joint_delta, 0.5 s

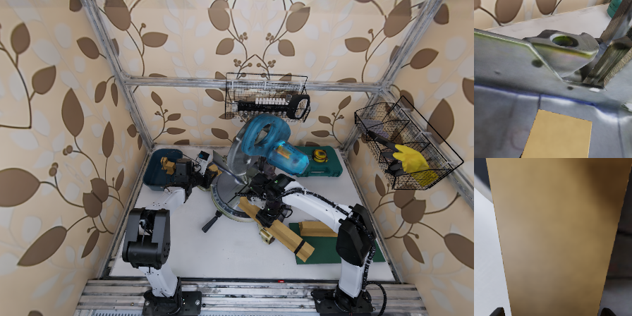R joints 43 111 94 -73 1 -4, 266 -55 106, -1 -1 -100, 74 -68 0, 64. L joints -4 101 63 2 32 8, 468 184 148, 65 -58 -49, -57 -80 19, 26. Camera -92 96 909, 65 -2 -76, -1 -100 2

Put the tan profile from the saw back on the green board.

R500500500500500500499 L606534600373576584480
